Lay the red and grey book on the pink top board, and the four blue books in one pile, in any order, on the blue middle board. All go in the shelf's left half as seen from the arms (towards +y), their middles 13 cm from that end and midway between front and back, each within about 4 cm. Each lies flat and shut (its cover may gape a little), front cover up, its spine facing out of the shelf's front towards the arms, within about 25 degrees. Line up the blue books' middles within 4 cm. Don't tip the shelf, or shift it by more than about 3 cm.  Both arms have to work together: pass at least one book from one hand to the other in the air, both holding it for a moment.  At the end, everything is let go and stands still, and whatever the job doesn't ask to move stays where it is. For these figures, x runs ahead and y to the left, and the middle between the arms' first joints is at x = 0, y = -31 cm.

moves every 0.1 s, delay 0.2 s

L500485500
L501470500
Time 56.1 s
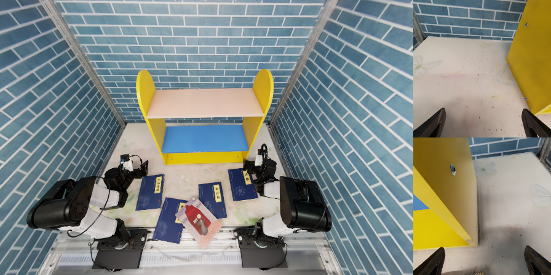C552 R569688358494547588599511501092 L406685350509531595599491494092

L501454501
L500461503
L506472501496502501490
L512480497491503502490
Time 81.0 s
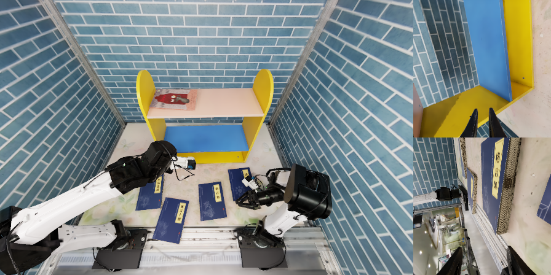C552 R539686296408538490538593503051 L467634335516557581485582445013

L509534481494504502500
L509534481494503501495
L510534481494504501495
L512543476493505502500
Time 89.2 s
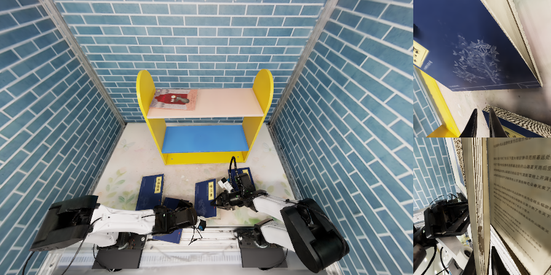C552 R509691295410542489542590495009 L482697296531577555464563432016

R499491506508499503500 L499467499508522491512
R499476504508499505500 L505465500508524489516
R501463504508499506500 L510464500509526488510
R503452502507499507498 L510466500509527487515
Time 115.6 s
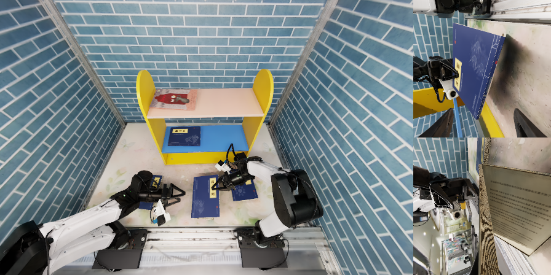C552 R509674309410534473533594508002 L475675300591540508461591489073

hold
hold
hold
L511504504502499496500
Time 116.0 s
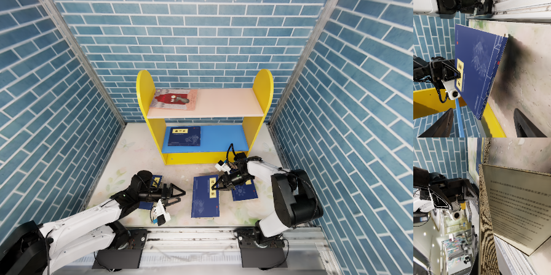C552 R509674309410534473534594508002 L475675300592539508461592490073

L522509507503498492500
L531515510504497490500
L533515513505495488500
L535504519509493484500
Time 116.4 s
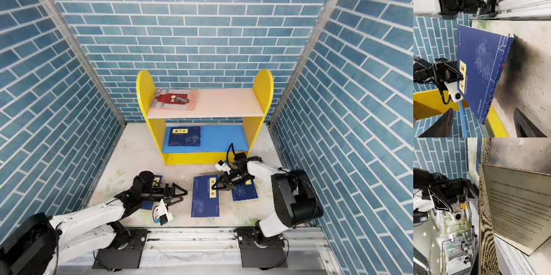C552 R509674309410534473533594508002 L479677300593536507464593491073

L537494522512493481500
L526487518510493484460
L516478516509494486460
R500498499 L508477514507494490464
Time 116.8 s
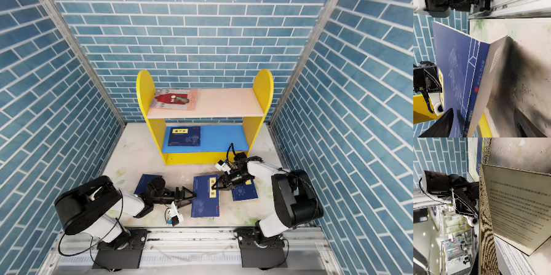C552 R509674309410535473534594509002 L488687301595530507470595491064

R500498499 L503490509502495496486
L502495508501496497492
L502498507500496499500
L502498506500496499500
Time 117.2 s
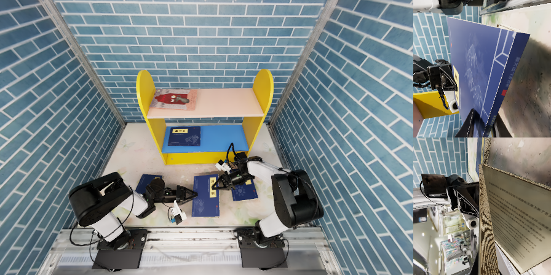C552 R509674309410535474534594509002 L491682304597521511479598497020

L502498505500497499500
R501500498498500500520 L502498504501498499479
R501500498498500500520 L502498504501498500480
R507500499498499500515 L501503503499498502485
